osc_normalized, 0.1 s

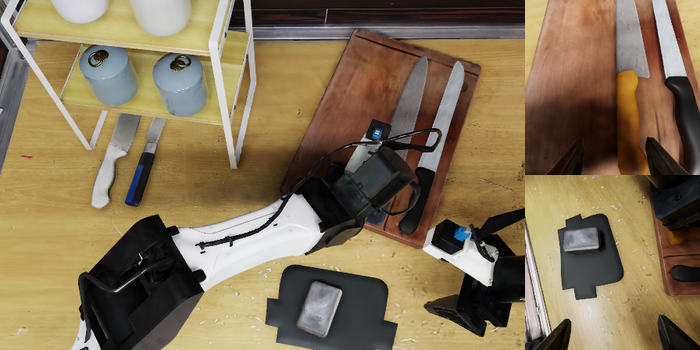R 193 -223 126, 16 62 -77, 91 -40 -13, 76. L 372 -130 81, 64 -28 -72, -39 -92 1, 53. Camera -3 -5 855, 44 5 -90, 3 -100 -4

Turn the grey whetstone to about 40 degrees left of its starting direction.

[-0.005, 0.025, 0.003, -0.014, 0.027, -0.055, -0.75, -0.031, 0.074, 0.006, 0.009, 0.002, 0.003, -0.22]
